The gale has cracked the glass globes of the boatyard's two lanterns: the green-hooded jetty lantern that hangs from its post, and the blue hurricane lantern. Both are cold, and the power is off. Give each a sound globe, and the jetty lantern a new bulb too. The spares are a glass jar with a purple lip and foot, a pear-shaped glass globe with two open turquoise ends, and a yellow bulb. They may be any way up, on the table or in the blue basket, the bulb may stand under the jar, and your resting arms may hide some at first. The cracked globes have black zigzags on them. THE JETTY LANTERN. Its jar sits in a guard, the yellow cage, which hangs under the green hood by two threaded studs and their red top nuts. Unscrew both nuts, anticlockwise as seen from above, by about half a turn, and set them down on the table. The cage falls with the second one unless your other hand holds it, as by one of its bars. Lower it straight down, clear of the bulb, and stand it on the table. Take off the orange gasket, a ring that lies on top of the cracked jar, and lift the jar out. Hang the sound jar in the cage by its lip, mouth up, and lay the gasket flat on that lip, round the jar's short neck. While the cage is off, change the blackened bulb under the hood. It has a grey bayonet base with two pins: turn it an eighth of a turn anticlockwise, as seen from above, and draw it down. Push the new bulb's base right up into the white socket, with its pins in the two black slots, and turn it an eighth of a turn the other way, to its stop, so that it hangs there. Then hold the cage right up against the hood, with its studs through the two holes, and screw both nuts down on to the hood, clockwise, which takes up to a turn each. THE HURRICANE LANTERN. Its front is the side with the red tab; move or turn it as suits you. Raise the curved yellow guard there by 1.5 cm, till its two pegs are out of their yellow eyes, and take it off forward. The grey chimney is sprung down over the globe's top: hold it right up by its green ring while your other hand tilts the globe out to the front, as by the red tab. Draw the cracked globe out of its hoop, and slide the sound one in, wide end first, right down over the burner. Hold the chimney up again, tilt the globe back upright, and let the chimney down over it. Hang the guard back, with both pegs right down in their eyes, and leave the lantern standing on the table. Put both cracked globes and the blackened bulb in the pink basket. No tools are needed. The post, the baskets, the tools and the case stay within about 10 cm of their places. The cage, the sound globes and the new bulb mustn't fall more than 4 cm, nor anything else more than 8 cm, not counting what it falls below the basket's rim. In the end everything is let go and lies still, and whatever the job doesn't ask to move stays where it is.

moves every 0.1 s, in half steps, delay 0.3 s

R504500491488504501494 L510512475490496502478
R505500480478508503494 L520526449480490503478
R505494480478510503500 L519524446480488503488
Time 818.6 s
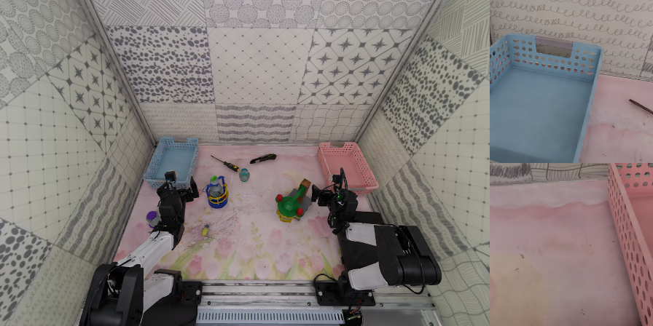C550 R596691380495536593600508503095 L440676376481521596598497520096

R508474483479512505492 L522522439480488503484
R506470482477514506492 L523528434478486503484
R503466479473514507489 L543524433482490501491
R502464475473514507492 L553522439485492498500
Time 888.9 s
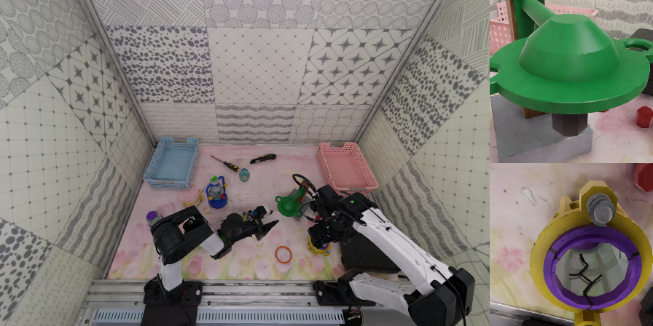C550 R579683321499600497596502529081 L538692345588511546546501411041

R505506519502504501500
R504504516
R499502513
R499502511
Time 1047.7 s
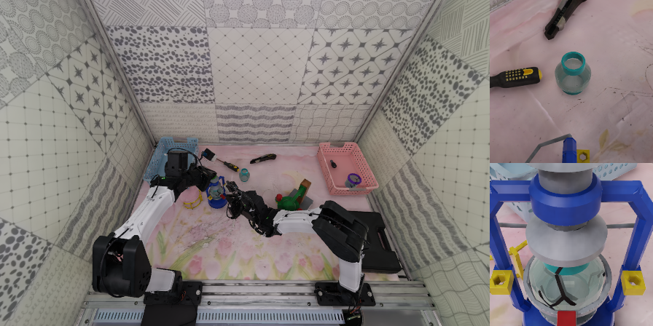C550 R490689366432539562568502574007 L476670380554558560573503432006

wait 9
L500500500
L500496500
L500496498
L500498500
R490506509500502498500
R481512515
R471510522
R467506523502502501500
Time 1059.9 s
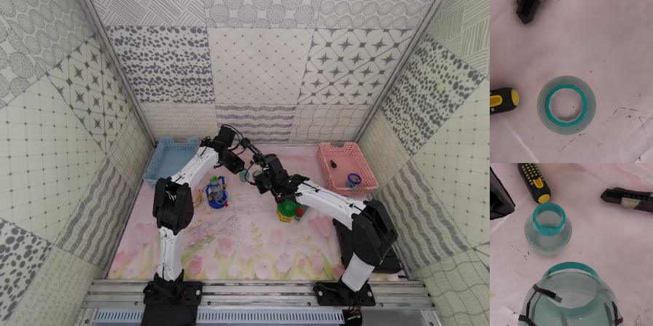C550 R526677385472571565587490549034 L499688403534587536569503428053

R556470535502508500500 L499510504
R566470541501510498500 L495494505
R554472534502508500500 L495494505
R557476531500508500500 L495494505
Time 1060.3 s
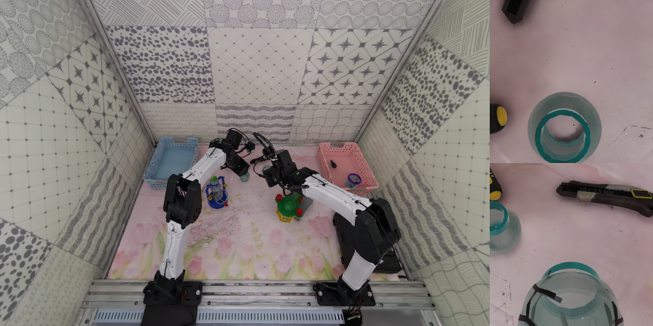C550 R537675391478573565589488544034 L502696405531589533569504428053

R561482528498508499500 L495494505
R572482531498510499500 L497494505
R559480528500508498500 L497494505
R560480524500508498500 L499496502
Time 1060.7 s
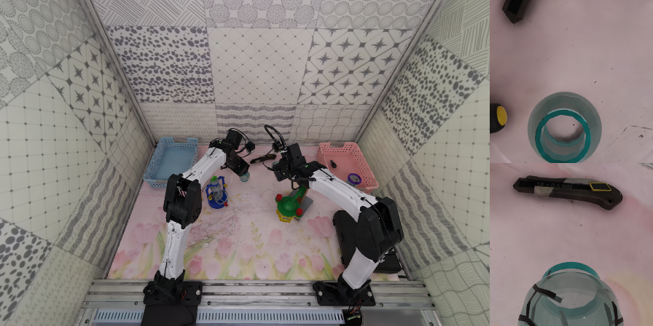C550 R547674395484575564591487538034 L502696405531589533569503428053

R561480522500508498500 L499498502
R572480525498510499500
R561480522500508500500
R565480519500508500500
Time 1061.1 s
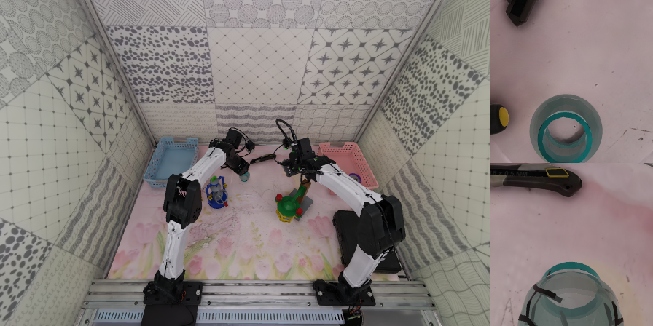C550 R559674399490577563593486533034 L502695406531589534570503429053

R565482512498508499500
R574480514498508499500
R559478514500508500500
R563482511500508500500
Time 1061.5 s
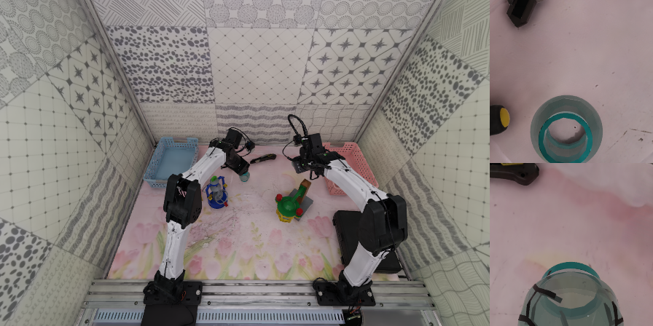C550 R571673402495580560595485528034 L502695406531589534570503429053

R566486508498506500500
R576486507496508501500
R562484509499508502500
R563486511498506500500
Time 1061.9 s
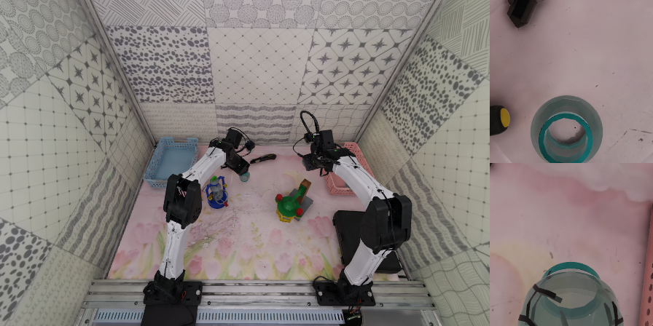C550 R582673403500582558596484523034 L502695406531589534570503429053

R561490513498506500500
R572494517498506500500
R561494513500506500500
R562496517500506500500
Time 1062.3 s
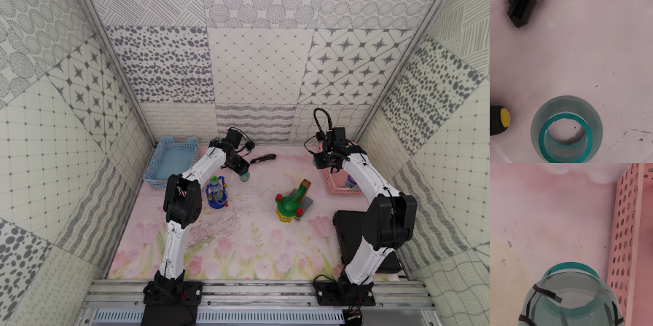C550 R594673404503584554597485517034 L502695406531589534570503429053

R561498522498506500500
R569498530499506502500
R557498523
R559502520500506500500
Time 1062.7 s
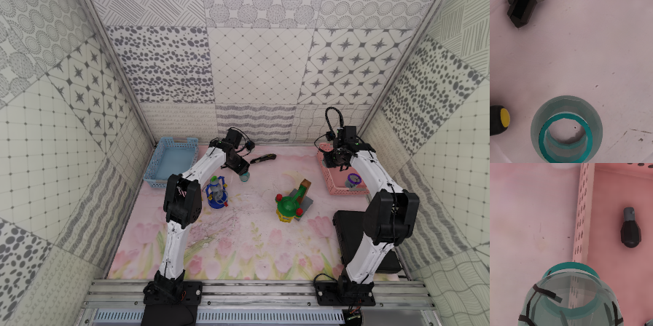C550 R606675407507586551598484513034 L502695406531589534570503429053

R557506521498504500500
R569508530500506502500
R555506523
R559514512497504503500
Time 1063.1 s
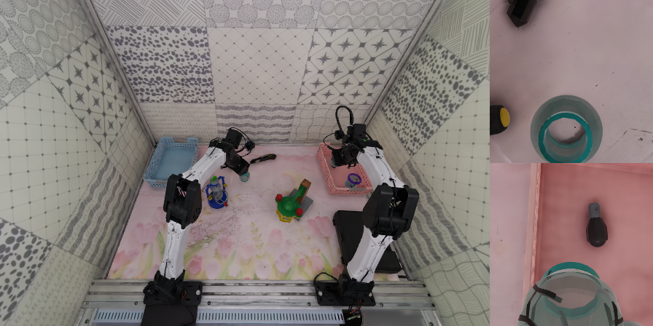C550 R617677410509587548598485509034 L502695406531589534570503429053

R557520506495502503500
R562524509493504506500
R559544504487504505500
R546552503483504506500
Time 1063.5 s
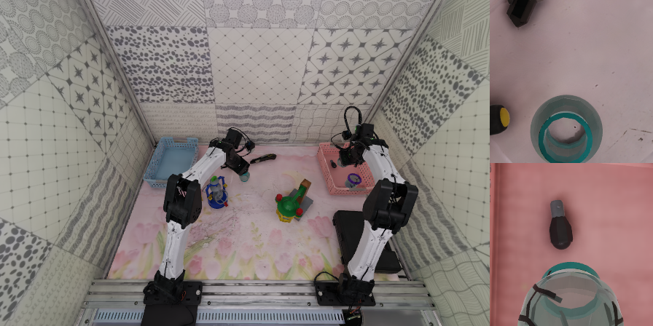C550 R627681413511589545599485505034 L502695406531589534570503429053

R525548500485500506500
R508540506489498505500
R502528510493498504500
R502518516
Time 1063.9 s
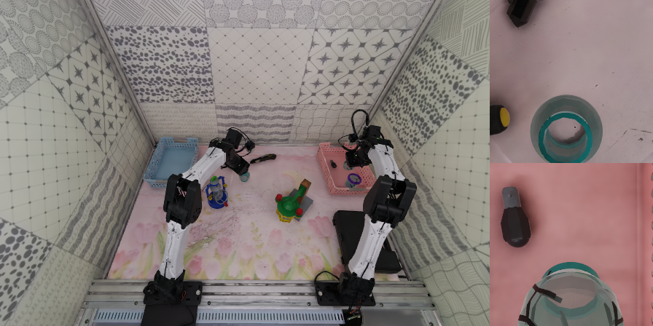C550 R637690414510592537599488503034 L502695406531589534570503429053

R502516516
R501512510501500504500
R500508508501500504500
R500506506
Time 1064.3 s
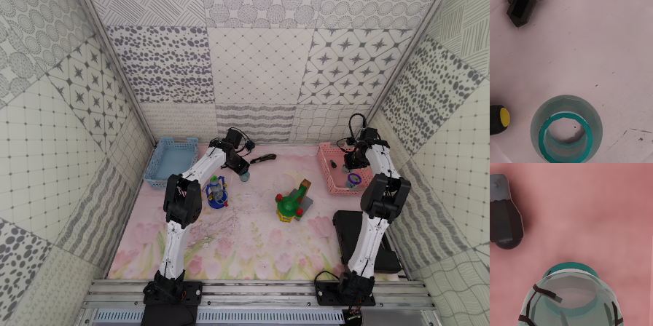C550 R637696415509594532599489504034 L502695406531589534570503429053

R498506500500500502500
R498508499
R497512497499500502500
R497512497
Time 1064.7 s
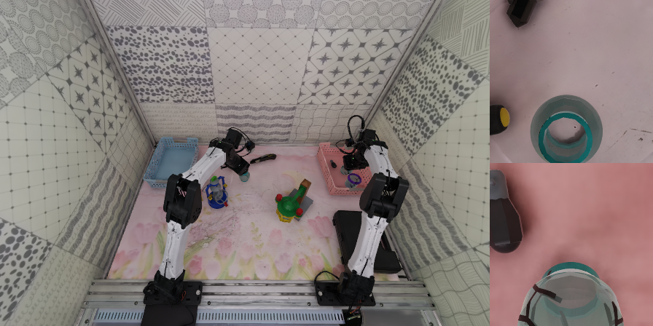C550 R637698415509594532599490504034 L502695406531589534570503429053

R498510499
R498510499
R498510499
R498508499
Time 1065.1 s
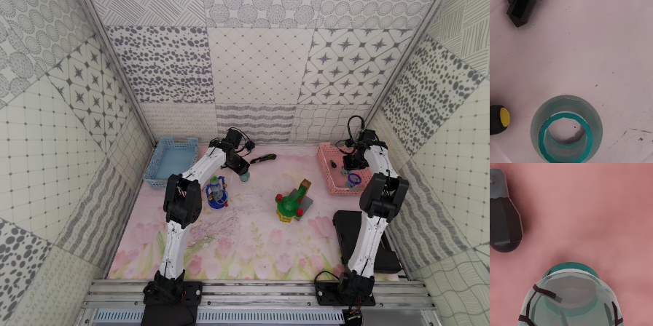C550 R637699415509595531599490504034 L502695406531589534570503429053

R498506499
R498506499
R498506499
R498504499
R500502500
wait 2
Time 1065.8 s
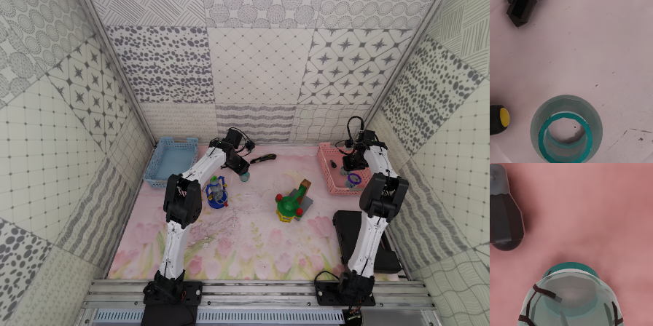C550 R637700415508595530599490504034 L502695406531589534570503429053

hold
hold
hold
R500500500500500500516 L507516511502500500500
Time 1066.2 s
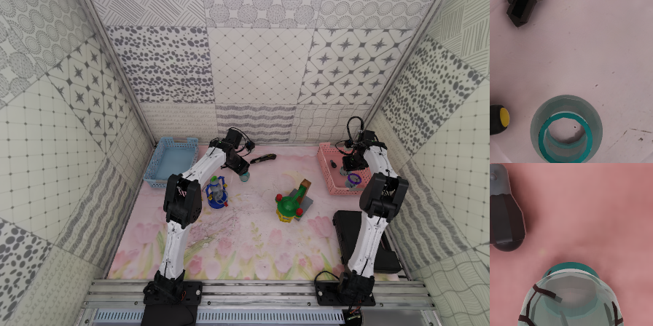C550 R637700415508595531599491504034 L502695406531589534570503429053

R500500500500500500516 L514534523504500499500
R500500500500500500511 L518548529
R501500498 L518550530
R495472489 L515534525504498499500
R488442478 L515518519
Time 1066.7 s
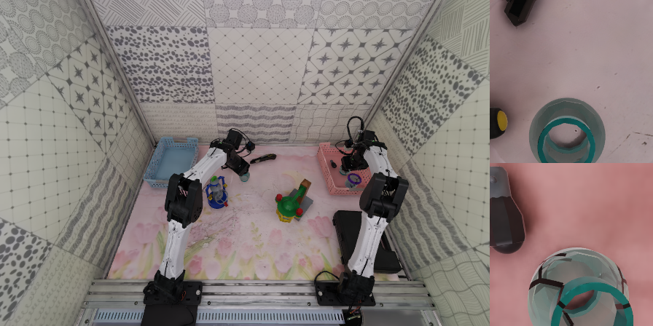C550 R637700415508595531599491504049 L503700407530589533570503429053

R485420473 L514508515
R462402479508494500500 L513500511
R442384490516490500500 L512498507
R425380496523488500500 L511500503
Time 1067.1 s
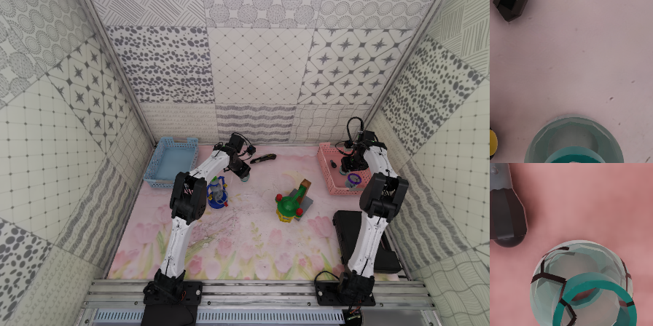C550 R636700413506596528600492505049 L504706409529590533571503429053

R432408501519490501500 L511500501
R425428498517488504495 L511502501
R423440499518488506495 L511502501
R415436497520486505500 L508502500
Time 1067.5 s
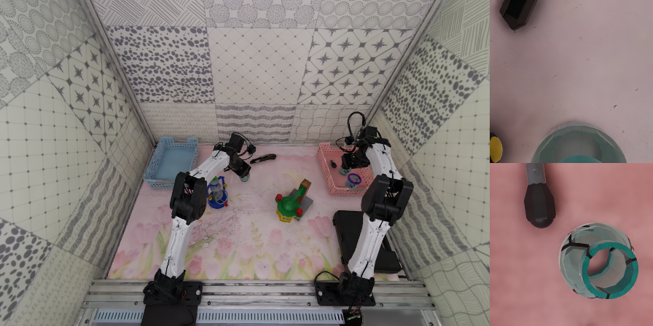C550 R629688411505594534599492509049 L504706410530589534571504429053

R429430504521488503500 L504504499
R427420504526488504495 L500504498498500500495
R426422500526488504495 L497506497496500501495
R415424491524486506500 L497506497496500501490
